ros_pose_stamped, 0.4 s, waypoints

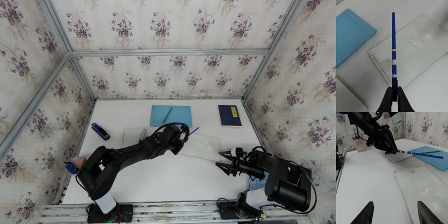R 210 -226 112, 43 89 -14, 89 -44 -9, 60. L 310 -31 113, 48 -52 -71, -77 -64 -5, 5. Camera -129 56 882, 65 -3 -76, -3 -100 2
right_pose: {position: {x: 0.2103, y: -0.2258, z: 0.1120}, orientation: {x: -0.658, y: -0.371, z: -0.538, w: 0.375}}
right_gripper: {position: 0.0601}
left_pose: {position: {x: 0.3098, y: -0.0309, z: 0.1129}, orientation: {x: 0.834, y: -0.400, z: 0.355, w: 0.139}}
left_gripper: {position: 0.0055}

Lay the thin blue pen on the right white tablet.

right_pose: {position: {x: 0.2095, y: -0.2253, z: 0.1125}, orientation: {x: -0.658, y: -0.371, z: -0.537, w: 0.376}}
right_gripper: {position: 0.0605}
left_pose: {position: {x: 0.3041, y: -0.0674, z: 0.0634}, orientation: {x: 0.831, y: -0.390, z: 0.365, w: 0.157}}
left_gripper: {position: 0.0031}
